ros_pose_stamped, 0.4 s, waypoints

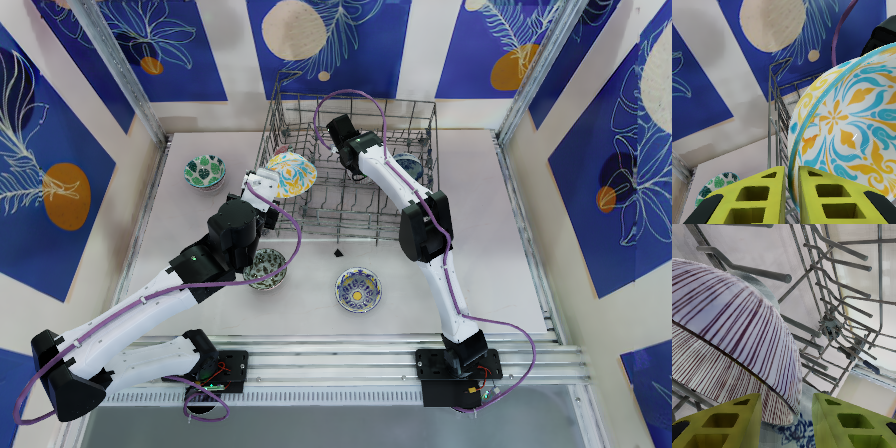R 547 -124 138, 61 -38 -70, 56 -42 72, 25. L 304 138 348, 98 -10 -15, -15 -93 -33, 4. Camera -160 -20 960, 51 1 -86, -1 -100 -1
right_pose: {position: {x: 0.5467, y: -0.1245, z: 0.1383}, orientation: {x: 0.819, y: 0.422, z: 0.198, w: 0.335}}
right_gripper: {position: 0.0246}
left_pose: {position: {x: 0.3041, y: 0.1376, z: 0.3476}, orientation: {x: -0.741, y: 0.167, z: -0.646, w: 0.077}}
left_gripper: {position: 0.0041}

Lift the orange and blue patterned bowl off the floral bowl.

right_pose: {position: {x: 0.5518, y: -0.1214, z: 0.1394}, orientation: {x: 0.816, y: 0.426, z: 0.209, w: 0.332}}
right_gripper: {position: 0.0238}
left_pose: {position: {x: 0.3041, y: 0.1376, z: 0.3476}, orientation: {x: -0.740, y: 0.167, z: -0.646, w: 0.077}}
left_gripper: {position: 0.0002}
